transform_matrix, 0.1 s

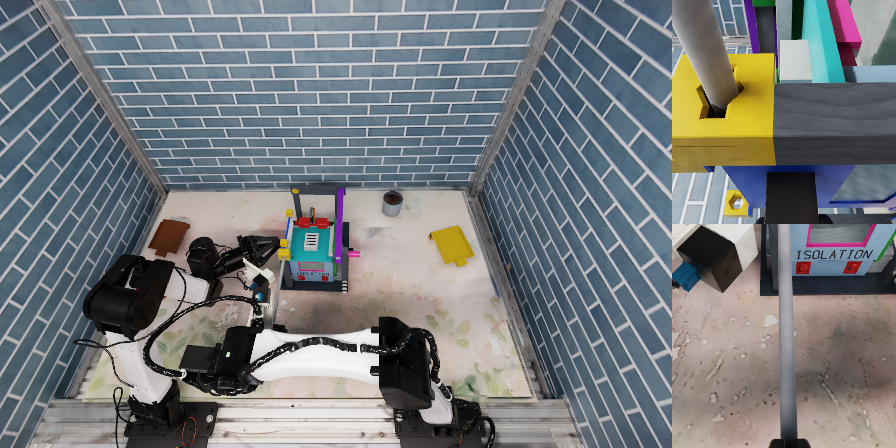R 150 67 179, 70 -3 -71, -4 -100 0, 7. L 399 93 149, 46 -89 0, 0 0 -100, 22. Camera -120 -86 875, 63 1 -78, 0 -100 -2
right matrix: 0.712 -0.039 0.701 0.150 -0.025 -0.999 -0.030 0.067 0.702 0.004 -0.712 0.179; gripper: 0.007
left matrix: -0.888 -0.005 0.460 0.399 -0.460 0.001 -0.888 0.093 0.004 -1.000 -0.003 0.149; gripper: 0.022

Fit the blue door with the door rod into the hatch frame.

right gripper: 0.000
left matrix: -0.887 -0.004 0.461 0.397 -0.461 0.000 -0.887 0.094 0.003 -1.000 -0.002 0.146; gripper: 0.000
